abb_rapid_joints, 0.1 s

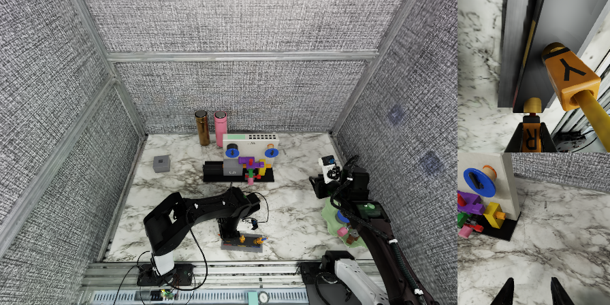R joints -1 49 43 -30 -13 -9, 291 -277 216, 79 20 -57, 24 -97 0, 36. L joints -58 104 69 -70 4 22, 124 81 52, -19 19 -96, -97 -19 16, 16. Camera -118 64 887, 63 0 -78, -1 -100 -1
T_ROB_R: MoveAbsJ [-1.4,49.1,43.0,-30.3,-12.9,-9.1], vmax, fine, tool0;
T_ROB_R: g_MoveTo 35.7;
T_ROB_L: MoveAbsJ [-58.4,104.4,68.9,-69.8,4.4,22.0], vmax, fine, tool0;
T_ROB_L: g_MoveTo 15.8;

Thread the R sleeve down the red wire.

T_ROB_R: g_MoveTo 36.0;
T_ROB_L: MoveAbsJ [-58.3,105.2,69.3,-69.7,4.8,22.1], vmax, fine, tool0;
T_ROB_L: g_MoveTo 0.0;
